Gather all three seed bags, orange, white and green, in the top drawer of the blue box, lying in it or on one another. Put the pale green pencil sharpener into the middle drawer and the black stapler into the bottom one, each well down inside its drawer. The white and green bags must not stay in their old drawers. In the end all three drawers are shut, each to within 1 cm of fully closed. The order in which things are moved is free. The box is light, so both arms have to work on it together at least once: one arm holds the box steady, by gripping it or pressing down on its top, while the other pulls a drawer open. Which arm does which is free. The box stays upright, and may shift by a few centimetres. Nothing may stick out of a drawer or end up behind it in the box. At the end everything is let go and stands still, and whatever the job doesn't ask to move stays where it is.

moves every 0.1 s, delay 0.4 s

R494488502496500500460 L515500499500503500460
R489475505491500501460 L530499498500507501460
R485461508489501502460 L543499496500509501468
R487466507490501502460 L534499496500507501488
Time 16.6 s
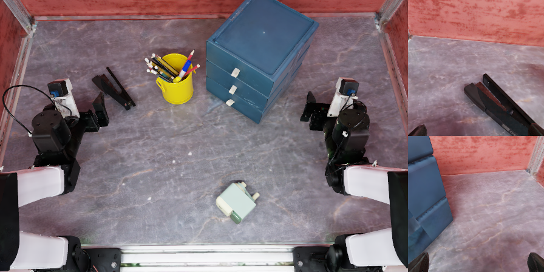C567 R581684355508532594600499491089 L426683353498532595600492504089

R489481501485502501466 L530498496500506501494
R490492496479503500486 L531498496500506501500
R486482498479503500500 L537497496501507502500
R489477498485503501500 L532496497501506501500
R489477498486503501500 L530496499501505501500
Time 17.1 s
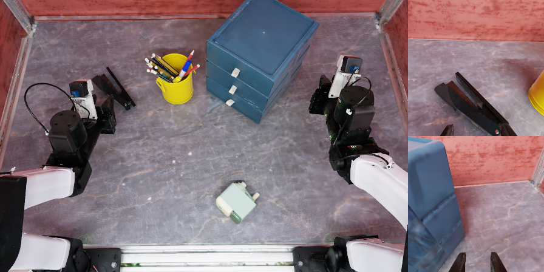C567 R576670359507538592600500493006 L441683353510532594599493492040

R488482497484503500500 L532495500501505501500
R482477500483502500500 L538495501501507502500
R485483500486502500500 L533496501500506501500
R484488499486503500500 L531498501500505502500
R482492499484503500500 L533499501500506502500
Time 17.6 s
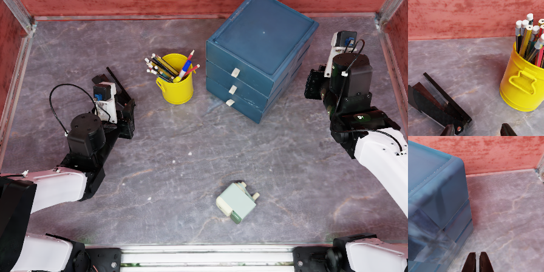C567 R570660361507554584600500492003 L455683351519532593598495481040

R476485504485503500500 L539500501500507502500
R482486502488503500500 L533499501500506502500
R482490501488503499500 L532498501500506502500
R480494502487504499500 L534498500500507502500
R474493507486503499500 L541499500500508502500
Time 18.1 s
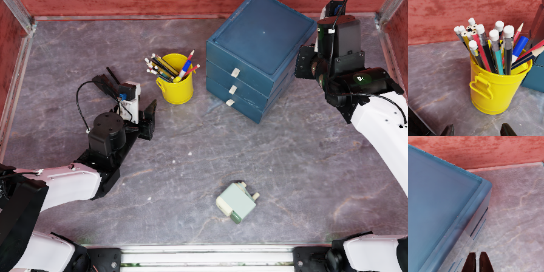C567 R560650365505565575600500493003 L471682350531532590595496469040

R479496503489503499500 L534500500500507502500
R480503503488503498500 L533500500500507503500
R478508504487503498500 L535500500500507503500
R472509510487503498500 L540499500500508503500
R477512506488502498500 L535500499500507503500
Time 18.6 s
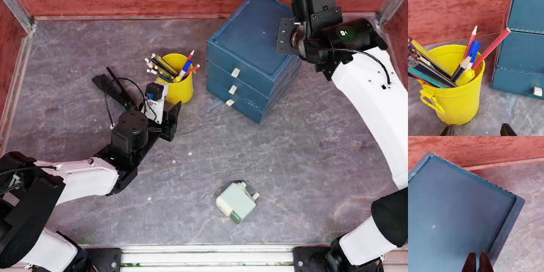C567 R548644371504573568600501493003 L487681349541532585590497458040

R490511497490503498500 L529501499500506504500
R502508491493503497500 L524503500500505504500
R505503491496502498500 L523502500500505503500
R503500495 L521502500500505503500
R502499497 L518501500500504503500
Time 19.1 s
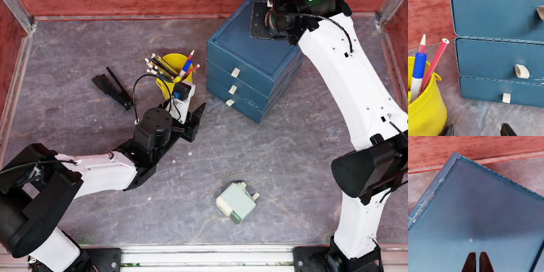C567 R538646376505581559600500492003 L501681348549532581586498449040

R502498497 L515501500500503502500
R502498498 L513502500500503502500
R501497499 L512502500500503502500
R500497500 L512502501500503502500
R500497500 L513500501500503502500
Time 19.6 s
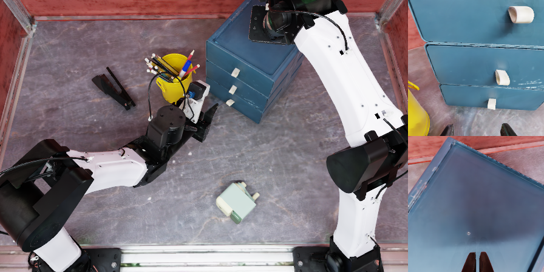C567 R539647373506583555600499491003 L508681348552533579583499445040

R499497500 L511500500501503502500
L508501500500502502500
L505502500
L505502501
L504501501
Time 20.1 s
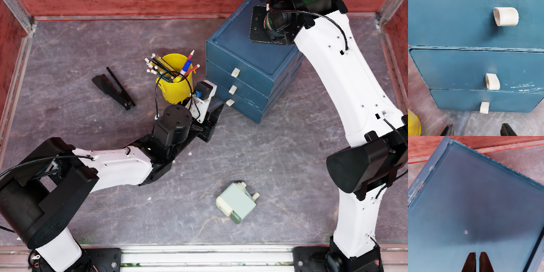C567 R539647373508583555599498490003 L511681348554533577582500443040

L504501501
L503500501
L502501500
hold
hold
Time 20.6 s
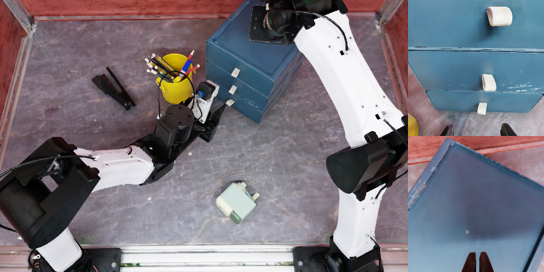C567 R539646373507583556599498490003 L512681348554534577582500442040

hold
hold
hold
L512498508
L523496516501501500500
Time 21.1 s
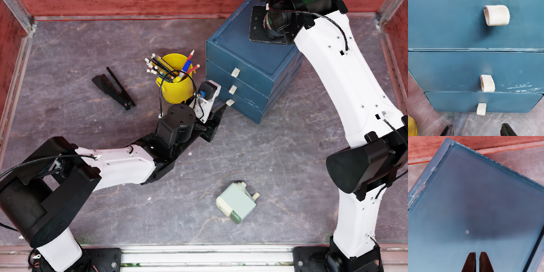C567 R539646373507583556599498490003 L513681348554534577581501442040

L527496520
L523498519
L514503514
L508505511
L503506505
L500504502
L499502501499500501495
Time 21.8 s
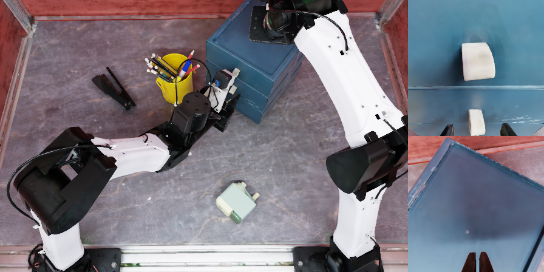C567 R539646373507583556599498490003 L522679356556532576581501441040

L499501501500500500495
L499501501500500500490
L499500501500500500490
L499500501500500500490
L499500501500500500491
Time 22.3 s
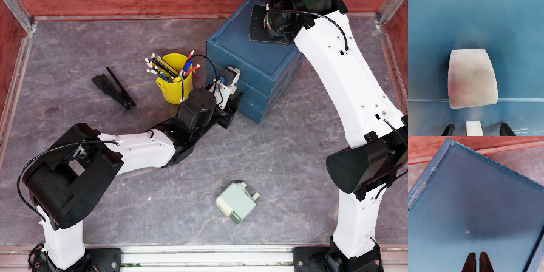C567 R539646373507583556599498490003 L523681357555534576580501441036

L499500501500500500493
hold
hold
hold
hold
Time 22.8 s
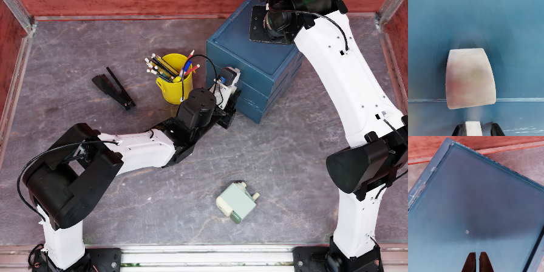C567 R539646373507583556599498490003 L523681357555534576580502441020

L501500499500500500495
L501500499500500500495
L501500500500500500491
L501500500500500500492
L501500499500501500494
L501500500500500500495
L501500499500501500495
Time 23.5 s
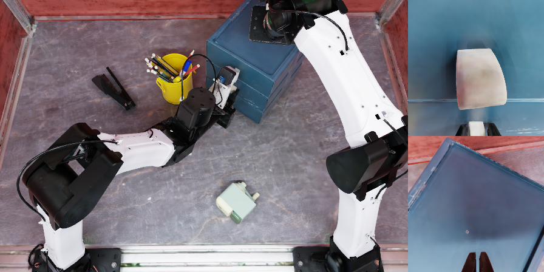C567 R539646373507583556599498490003 L523681357555534576581502441016

L501500500500500500505
hold
hold
hold
L504500497500498500500
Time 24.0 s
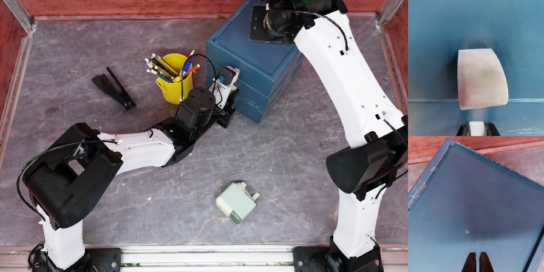C567 R539646373507583556599498490003 L523681357555534576581502441015

L507500495500496500500
R503507497 L509500493500494499500
R505512494 L511500492500495499500
R506514493 L510500492499496499500
R504506498503500501500 L508500493
R501501503505500502500 L506500493
R501500504505501502500 L505500494
R501501504504501502500 L505500494
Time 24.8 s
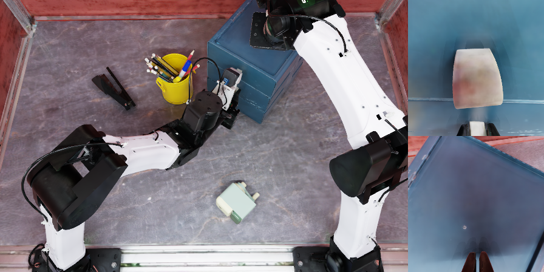C567 R540652370509585552599495490003 L524681357549534580585504447015

R501504503 L505500494
R501507503 L505500494
R501510502 L505500495
R501511502 L505500496
R501511502 L504500496
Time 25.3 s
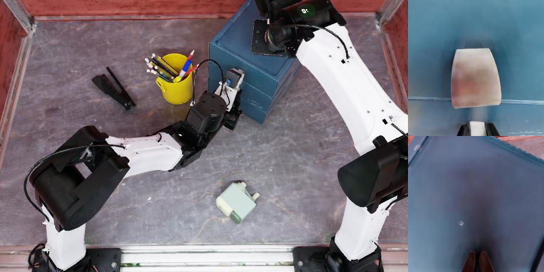C567 R541653370508583555599497490003 L524681356548534581586504448015

R501511501 L504500496
R502511500 L504500496
R502511500 L504500496
R502511499 L504500496
R502511499497500499500 L504500497
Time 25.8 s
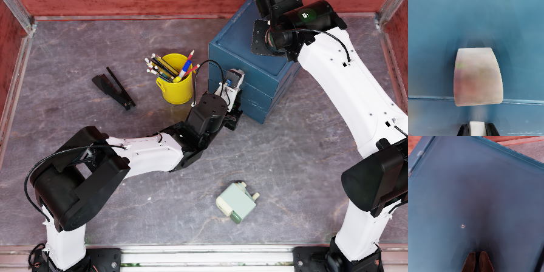C567 R541653371507582557599498490003 L525681356547534581586503449015

R501511499497500499500 L503500497
R501511498497500499500 L503500497
R500510498496500499500 L503500497
R500510498496500499500 L503500497
R500510498496500499500 L503500497
